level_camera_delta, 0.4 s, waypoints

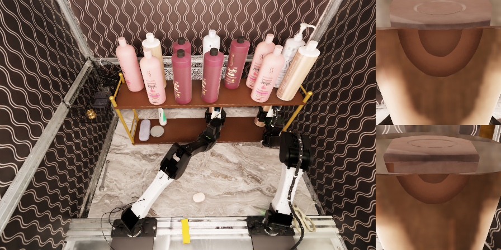R 462 740 721, 13 -8 99, 99 0 -13, 73. L 151 739 715, 10 -8 99, 100 1 -10, 73. Camera 907, -1 78 63, 100 2 0

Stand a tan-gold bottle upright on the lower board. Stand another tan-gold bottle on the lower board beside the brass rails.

R497503502499499500459 L500506502499500502460
